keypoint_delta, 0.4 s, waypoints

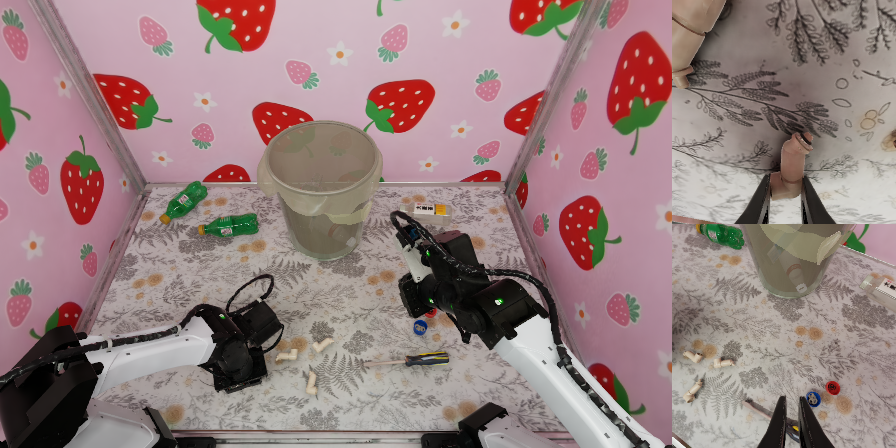R 127 642 394, -33 72 61, 88 0 48, 12. L -201 854 280, 1 100 0, 95 -1 30, 22. Camera 875, -1 76 64, 100 1 0

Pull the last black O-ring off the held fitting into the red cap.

R501500500503500503495500498 L504467503491501496508501502
